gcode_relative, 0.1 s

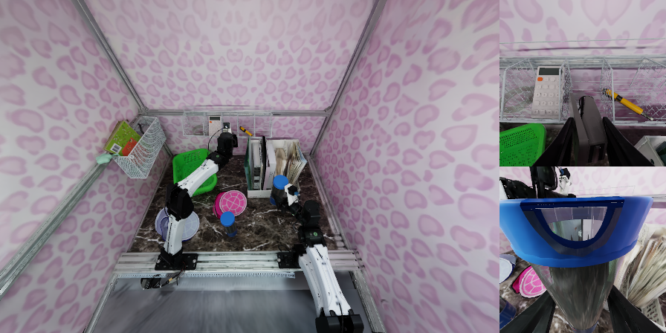R 255 -210 243, 84 53 -11, 53 -85 -1, 62. L 590 49 334, 99 3 -11, 3 -100 -2, 39. Camera -110 -68 885, 64 0 -77, -1 -100 -1

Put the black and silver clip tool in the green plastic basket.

T1 G91 G1 X0.0 Y0.0 Z0.0 A0.0 B0.0 C0.0 S20.5
T2 G91 G1 X0.0 Y0.0 Z-0.5 A0.1 B0.1 C-0.2 S0.0
